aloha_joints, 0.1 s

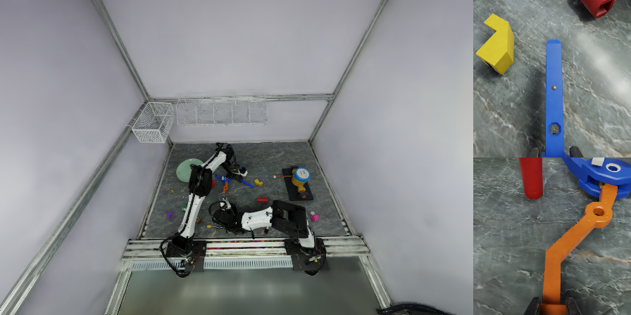R joints 77 117 63 7 46 36, 222 117 45, 81 29 -51, 35 -94 2, 18. L joints -23 145 124 -76 44 101, 378 16 43, -37 -61 -70, -85 53 -1, 18. Camera -108 38 889, 62 0 -78, -2 -100 -1
[-0.410, 2.525, 2.168, -1.323, 0.767, 1.765, 0.19, 1.340, 2.041, 1.094, 0.114, 0.803, 0.633, 0.19]

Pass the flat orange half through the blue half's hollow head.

[-0.410, 2.525, 2.168, -1.323, 0.767, 1.765, 0.00, 1.320, 2.057, 1.110, 0.159, 0.790, 0.609, 0.00]
